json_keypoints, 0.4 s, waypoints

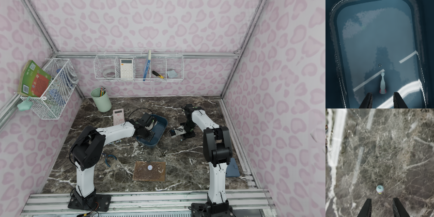R 384 -165 39, -8 22 -97, 93 37 1, 29. L 381 52 32, 35 -18 -92, -48 -88 0, 29. Camera -91 -70 877, 64 5 -76, 7 -100 0
{"right": {"points": [394.2, -191.5, 155.5, 361.6, -173.8, 38.9, 406.9, -155.8, 39.1]}, "left": {"points": [339.6, 74.4, 142.4, 369.4, 30.6, 32.0, 392.9, 73.8, 32.2]}}

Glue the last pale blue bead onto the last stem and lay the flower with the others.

{"right": {"points": [397.4, -202.6, 129.5, 358.9, -173.7, 16.8, 404.9, -155.8, 16.5]}, "left": {"points": [343.7, 72.7, 128.3, 374.2, 27.7, 18.5, 397.8, 70.3, 18.4]}}
